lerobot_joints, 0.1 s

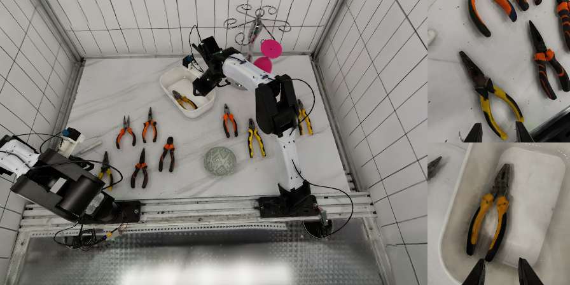R joints 29 129 112 -49 -17 -17, 444 0 106, 21 45 -87, 78 -61 -13, 30. L joints 60 67 43 -77 30 83, 134 368 112, 35 -40 -85, -40 -88 25, 28. Camera -183 -34 845, 47 -2 -88, -4 -100 1
{"right_j1.pos": 28.5, "right_j2.pos": 129.1, "right_j3.pos": 112.2, "right_j4.pos": -48.8, "right_j5.pos": -17.3, "right_j6.pos": -17.3, "right_grip.pos": 32, "left_j1.pos": 60.4, "left_j2.pos": 67.4, "left_j3.pos": 43.1, "left_j4.pos": -77.2, "left_j5.pos": 30.4, "left_j6.pos": 82.9, "left_grip.pos": 30}

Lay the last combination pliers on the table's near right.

{"right_j1.pos": 29.2, "right_j2.pos": 130.9, "right_j3.pos": 111.5, "right_j4.pos": -45.4, "right_j5.pos": -16.7, "right_j6.pos": -16.8, "right_grip.pos": 36, "left_j1.pos": 60.2, "left_j2.pos": 67.6, "left_j3.pos": 43.2, "left_j4.pos": -76.9, "left_j5.pos": 30.4, "left_j6.pos": 82.9, "left_grip.pos": 31}
